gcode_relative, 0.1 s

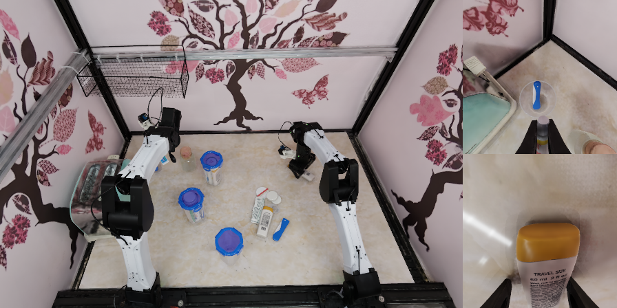R 489 -252 15, -5 -13 -99, 71 -70 5, 57. L 501 349 201, 51 57 -65, 74 -68 -1, 12. Camera -124 55 875, 64 0 -77, -2 -100 -1

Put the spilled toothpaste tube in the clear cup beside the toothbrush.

T1 G91 G1 X0.0 Y0.0 Z0.0 A0.0 B0.0 C0.0 S57.7
T2 G91 G1 X0.1 Y0.5 Z-0.9 A-0.1 B0.1 C0.1 S0.0
